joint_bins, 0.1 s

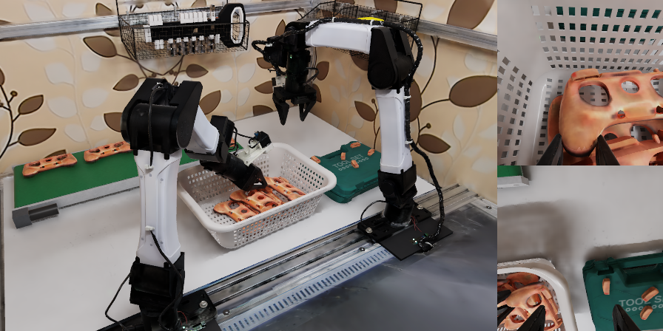R joints 14 106 101 -83 2 22, 339 -216 177, 6 -1 -100, -12 -99 0, 58. L joints -44 106 56 -2 31 30, 254 -59 63, 2 -75 -66, -100 -6 4, 26. Camera -474 383 634, 74 -42 -52, -49 -87 -1

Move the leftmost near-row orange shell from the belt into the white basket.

128 128 128 128 128 128 162 128 128 128 128 128 128 118
